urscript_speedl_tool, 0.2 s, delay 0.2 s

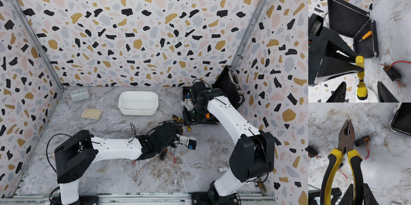R 177 681 458, -23 96 14, 94 18 29, 14. L 140 674 427, 62 37 69, -7 90 -43, 51. Camera 855, 2 75 66, 100 -3 0

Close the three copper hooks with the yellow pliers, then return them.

speedl(in_tool([0.000, 0.000, 0.000, 0.00, 0.00, 0.00]), a=5) # right
rq_move(255) # right
speedl(in_tool([-0.012, 0.013, -0.106, -0.01, 0.03, 0.00]), a=5) # left
rq_move(119) # left
